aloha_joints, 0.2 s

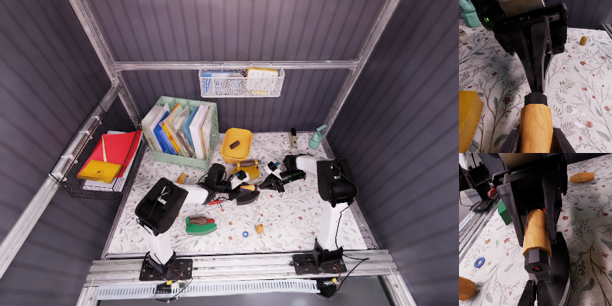R joints 7 119 75 -62 -71 -93, 309 -109 101, -20 93 -30, 96 12 -26, 0. L joints -33 107 49 25 45 24, 301 -39 100, 11 -92 -37, -99 -13 2, 28. Camera -118 57 883, 63 -2 -78, -4 -100 0
[-0.578, 1.859, 0.854, 0.445, 0.781, 0.416, 0.32, 0.117, 2.082, 1.302, -1.087, -1.244, -1.616, 0.00]

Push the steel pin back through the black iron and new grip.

[-0.578, 1.859, 0.855, 0.445, 0.781, 0.415, 0.20, 0.128, 2.058, 1.288, -1.056, -1.212, -1.446, 0.35]
